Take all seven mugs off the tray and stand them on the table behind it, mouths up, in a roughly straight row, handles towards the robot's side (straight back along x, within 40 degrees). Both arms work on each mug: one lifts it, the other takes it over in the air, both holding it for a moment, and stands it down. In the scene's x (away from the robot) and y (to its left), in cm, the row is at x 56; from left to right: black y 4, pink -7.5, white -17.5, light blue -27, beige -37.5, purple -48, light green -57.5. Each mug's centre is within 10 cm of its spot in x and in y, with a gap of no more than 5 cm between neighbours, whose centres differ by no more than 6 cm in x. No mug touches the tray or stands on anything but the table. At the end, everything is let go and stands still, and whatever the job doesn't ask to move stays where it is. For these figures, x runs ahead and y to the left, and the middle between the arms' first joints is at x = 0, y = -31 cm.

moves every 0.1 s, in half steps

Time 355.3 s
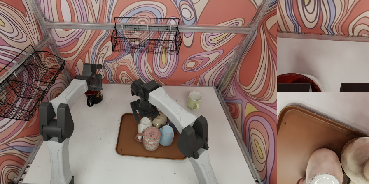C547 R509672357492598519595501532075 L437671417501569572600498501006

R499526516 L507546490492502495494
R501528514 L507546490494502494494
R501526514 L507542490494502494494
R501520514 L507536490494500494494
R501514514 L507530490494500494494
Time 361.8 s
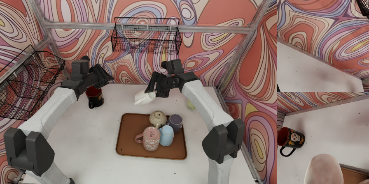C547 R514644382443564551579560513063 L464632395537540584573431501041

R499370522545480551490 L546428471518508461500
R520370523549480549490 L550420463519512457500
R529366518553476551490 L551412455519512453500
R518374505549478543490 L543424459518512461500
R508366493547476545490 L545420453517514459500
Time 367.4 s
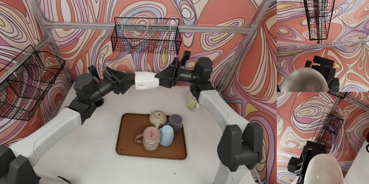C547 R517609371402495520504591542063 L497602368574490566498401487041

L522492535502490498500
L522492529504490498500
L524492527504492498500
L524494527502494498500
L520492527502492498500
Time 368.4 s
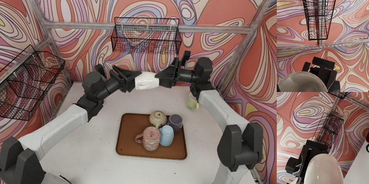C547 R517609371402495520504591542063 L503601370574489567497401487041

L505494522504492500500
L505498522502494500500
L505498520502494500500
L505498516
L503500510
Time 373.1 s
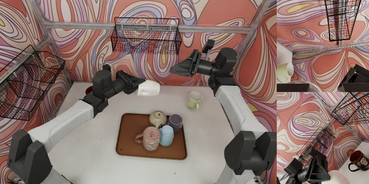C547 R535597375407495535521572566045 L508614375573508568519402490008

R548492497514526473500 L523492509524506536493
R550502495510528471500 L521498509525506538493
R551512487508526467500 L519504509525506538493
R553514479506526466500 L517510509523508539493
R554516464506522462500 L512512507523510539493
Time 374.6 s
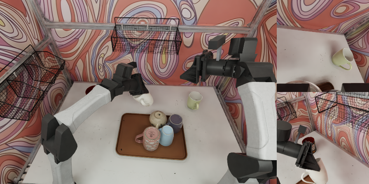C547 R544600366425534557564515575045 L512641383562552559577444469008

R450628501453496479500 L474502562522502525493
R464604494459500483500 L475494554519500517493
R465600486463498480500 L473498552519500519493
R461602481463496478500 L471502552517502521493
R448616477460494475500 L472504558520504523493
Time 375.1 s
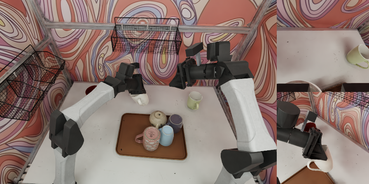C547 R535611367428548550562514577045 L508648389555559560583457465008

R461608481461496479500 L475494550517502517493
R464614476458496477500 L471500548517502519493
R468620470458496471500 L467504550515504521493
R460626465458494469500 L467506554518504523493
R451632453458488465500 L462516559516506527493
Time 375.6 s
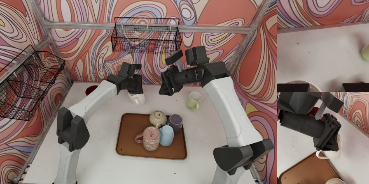C547 R525622365432561541559511580045 L504654394548565559587470461008

R457634449457488461500 L456524557516506531493
R469626450459490461500 L457518553514506529493
R472626444461490458500 L455520551514508531493
R478618441465490458500 L455516549514508529493
R482608441467490460500 L457512547514508527493
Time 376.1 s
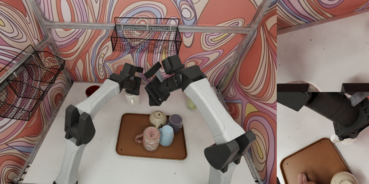C547 R515635359441575530552507585045 L499664400539572557589487457008

R488602443467492460500 L459508543512508523493
R497598448470494464500 L463504541511506521493
R503590452470496466500 L466498538513506517493
R507578453472496470500 L470494534513504515493
R507574455472498472500 L474490534513504511493
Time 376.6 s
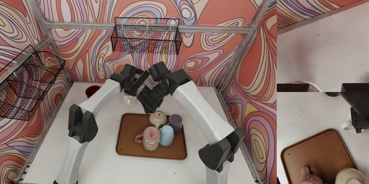C547 R511642355450583524547503588045 L494669402533576556588497453007

R507568459474498476500 L478488533513502509493
R507564459475498478500 L478488533513502509493
R507564457475498478500 L476488534511502509493
R507566455474498476500 L476490534511502509493
R507568455472498476500 L476490534511502509493
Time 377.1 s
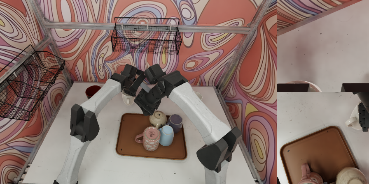C547 R510644353454586523544500590045 L493670403531578555587501451007

R511566459473500478500 L478488529510502507493
R516562463473502480500 L480484527510500505493
R518556467473504482500 L484480527512500503493
R516554467473502484500 L486478529512500501493
R516554467475502484500 L486478529512500501493
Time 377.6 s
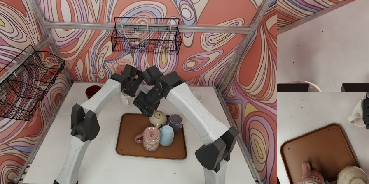C547 R509646352456587521543500590045 L492671404529578555587502450007

R514552467475502486500 L486478529512500501493
R512544469477502487500 L488480525512500501493
R508530475483504491500 L493486518508500499493
R503514484490502495500 L501490512506500500493
R501502490 L507490510506500498493
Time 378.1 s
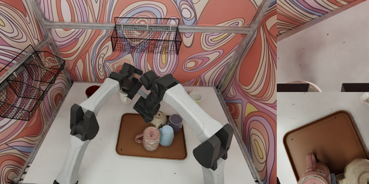C547 R511653348462592512543507590045 L489669406528577557587505450007

L508492507
R498496502 L508496503
R496496504 L506498502
R496496504 L506500502
R496496506 L504502500
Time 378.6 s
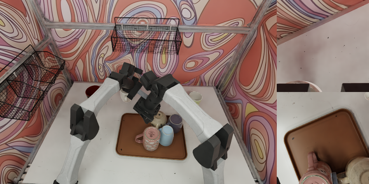C547 R512653347463592511544507589045 L490669408529575559587505451007

R498496506 L502502498
R498496506 L502504498
R498496506 L500504498
R498496506 L500504498
R498496506 L500504498
R498496504 L500504498
R498498504 L500504498
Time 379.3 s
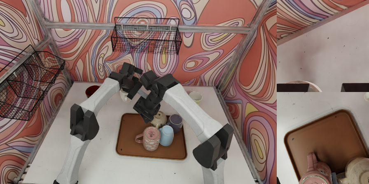C547 R511652348462592511544507589045 L490668408529575559587505451007

hold
L500504498
L500516500502500500493
L504528502504500502493
L504538500506500502493
L502520500510500499493
L508494505516500497493
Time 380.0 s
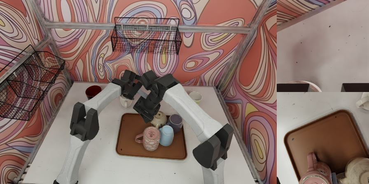C547 R511652348462592511544507589045 L489682407526578557587507451007

L510464507518502495493
L510470503512502495493
L506478498508502497493
L503484492506502498493
L503490490
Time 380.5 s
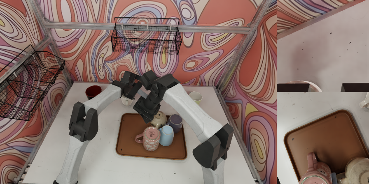C547 R511652348462592512544507589045 L490681409527574562588508452007

L501492488
L501498488
L501502484
L499502482
L499502480
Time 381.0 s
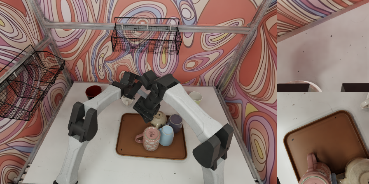C547 R511652348462592512544507589045 L490681410528571564588508453007

L499502480496504502493
L499504480494504502493
L499504478494504502493
L499504478494504502493
L499504480494504502493
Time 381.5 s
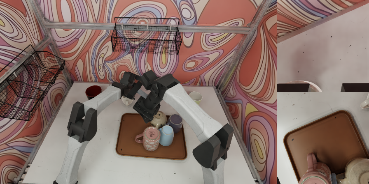C547 R511652348462592512544507589045 L490681410528571565588508453007

L499504480494504502493
L499502482494502502493
L499504484494502502493
L499504488494502502493
L499502490494500500493
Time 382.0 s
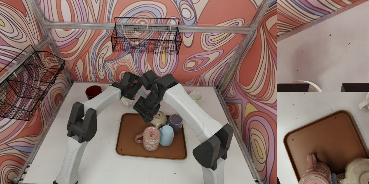C547 R511652348462592512544507589045 L490681409528571564587509452007

L499502490
L500502494
L500502496
hold
hold
hold
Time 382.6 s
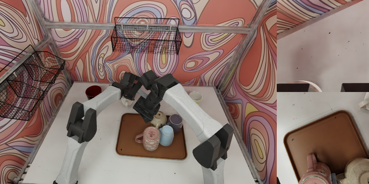C547 R511652348462592512544507589045 L490681408528573563587509451007

L500500500498500500524
L500500502500500500524
L500486500500500500522
L502466506
R492512499502498496500 L502442504506500496500
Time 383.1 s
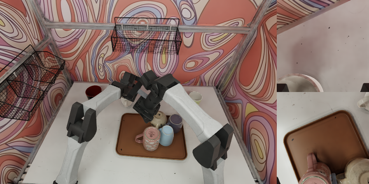C547 R511652348462592512544507589045 L489681406526576560587509451031

R484524497503494490500 L502424504508500495500
R475538492505490484500 L500412500508500495500
R469548488505488480500 L498400498510500495500
R467556486504486476500 L498392496510500493500
R469564486504486474500 L493390492509498491500
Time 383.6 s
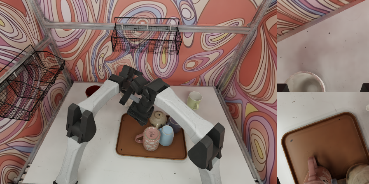C547 R505658347469594513539500592045 L488669405526576560587509451031

R475564486506486474500 L489398489507496486500
R479556487506486476500 L485410485505492480500
R489542489507488480500 L485428489503492480500
R494534494505490484500 L486438495503490478508
R498528494505492486500 L482450501504490476508
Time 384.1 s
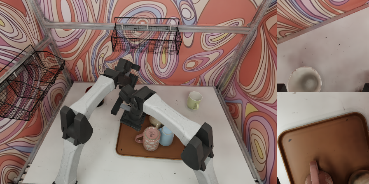C547 R500665345478596515532493594045 L487657400530574560589501454036

R500528494503492486500 L480454503504490476506
R497526490501492488500 L482458503505490478500
R499528490499492488500 L491462509507492480500
R501524490499494490500 L495474510507494484500
R499524490499494490500 L495482510507496486500
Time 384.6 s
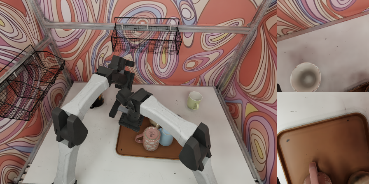C547 R499667345481597517530489595045 L485651397534573560590492458040

R499524488499492490500 L493480512507494484500
R497526486499492488500 L491474517509494483500
R499524488499492490500 L493470522513494483500
R501522490497494492500 L498470524515496487500
R505518492497494492500 L500474526515496489500
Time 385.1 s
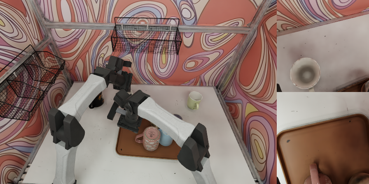C547 R498668344483597517528488595045 L483651395535573559591488461040

R505518492497496492500 L502476528513498491500
R505516492497496492500 L502480528513498491500
R505516492498496494500 L502480528513498491500
R505514492498496494500 L502480528514498493500
R503510492 L501482522512498493500
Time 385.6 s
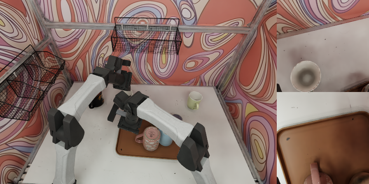C547 R499670344486598516527488596045 L483650397536571561591487461040

L503484516510500495500
L505488510506500498500
L502494506
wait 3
R498518498492496495500
R496538494485494487500
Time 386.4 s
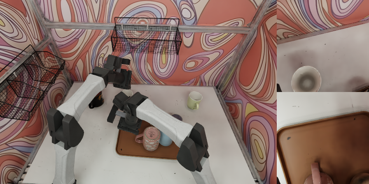C547 R498672343487598515525488596045 L483648399537568563591486461040

R501560490477490479500
R511568479470490476500
R516544473475492482500
R522528475481494489500
R521514479488496495500
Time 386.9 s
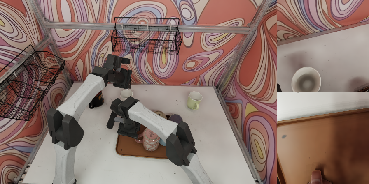C547 R500685343500600504520496598045 L484647399538567564591486461040

R523516480488496497500 L500506498
R517512489492498503500 L500508498
R508502497499500508500 L500506498
R500496500501500512500 L500506498
R496484506505502516500 L500506498
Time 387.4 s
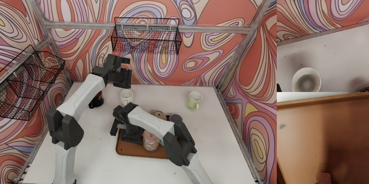C547 R504693339507600497517501598045 L484647399538567564591486461040

R495474510505502518500 L500508498
R495472510505502518500 L500508498
R497474510505502518500 L498508498
R497476508505504516500 L498508498
R495472508503504514500 L500508498
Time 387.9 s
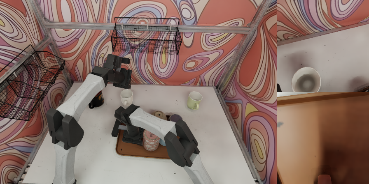C547 R506694339506600499517500599045 L484647399538567564591486461040

R491468509503504514500 L500508498
R491468509503504514500 L500506500
R491468509503504514500 L500506500
R493468508503504514500 L500506500
R493468508503504512500 L500506500
R492476505503502510500 L500506500
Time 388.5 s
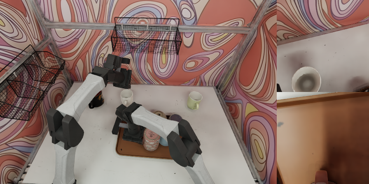C547 R505691340501600500518500598045 L483647399538568563591486461040

R492488501 L500506500
R494498498 L500506500
R496502498 L500506500
L500504500
L500504500
L500504500
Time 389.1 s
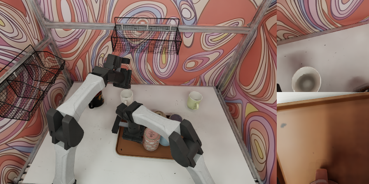C547 R505690340499600500519500598046 L483647399538568563591486461040

R500502500500500500460 L500504500
R500502500500500500460 L500504500
R500502500500500500468 L500504500
R500502502500500498481 L500504500
R502502502500500498482
R502502502500500498482
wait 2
R502496494500492496490
R503490488501484492490
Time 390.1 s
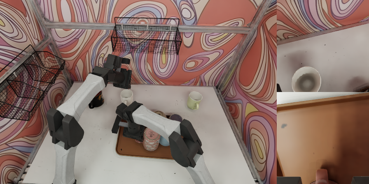C547 R504690340499600500518500598019 L484648399537568563591486461040

R507484480501472488490
R508478467501462484490
R514478461501456480490
R521476459503454478490
R535476460504452474490
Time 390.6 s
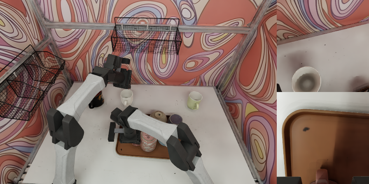C547 R501690335501600501497499600019 L484648399537568563591486461040

R541476457504454472490
R542470461506454472490
R538464465508456473490
R540436471513464481490 L523494490503498490500
R541408477517472487490 L545488483505496482500
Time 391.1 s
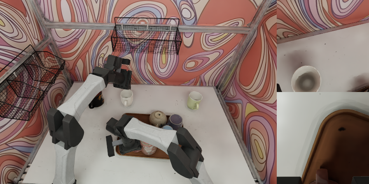C547 R501689328508600503472499596019 L484651398537569562591485462040

R543382487522482495490 L564474474508494471500
R544370491524490496490 L582430471518494461500
R548382491524494494490 L585396474525494456500
R548388491522496495490 L583376475531492450500
R542388493522498499490 L578376473529492446500
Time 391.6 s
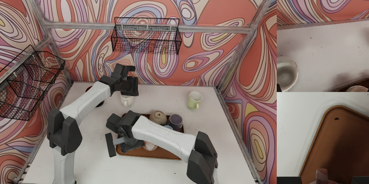C547 R503671327501599513468488594019 L496654390544565561589472465040

R538390496522498501490 L570390471525492450500
R544388497523502509490 L574396465521494449500
R554390497521502515490 L575398457519496447500
R554408497517504513490 L564402460517496451500
R562418498513504517490 L561394454517498447500
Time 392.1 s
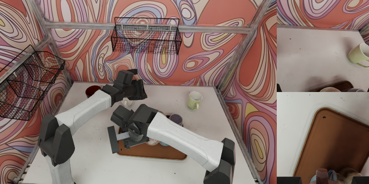C547 R505654326487596523471474592019 L508650382555554564583455467040

R568436502509504521490 L561390450516498445500
R564456502505504518490 L551394453515500449500
R554450503510500527490 L555392444515502447500
R540444501514496535490 L552390437512502443500
R530454500514494531490 L542398441511502449500
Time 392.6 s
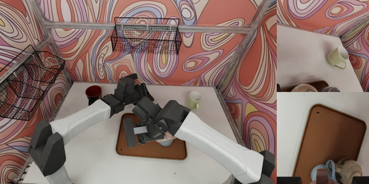C547 R517644325473593526480468593019 L517645371564541565572438468040

R530446500518494535490 L540396435509504447500
R528446502521494539490 L540392431508506443500
R522456503518494533490 L528400438509504449500
R524450500522492535490 L528398430507508447500
R522444499527490538490 L527394422504508444500
